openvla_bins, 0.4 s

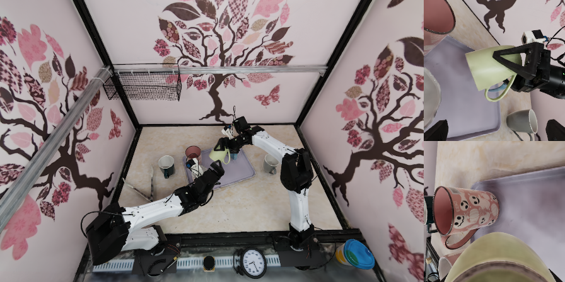R 49 51 932, -69 39 61, 71 19 68, 78. L 3 126 799, 26 -46 85, 60 -61 -52, 93. Camera 877, 0 -64 -76

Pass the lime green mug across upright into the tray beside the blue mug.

148 97 99 51 122 188 161 146 94 121 166 173 82 255
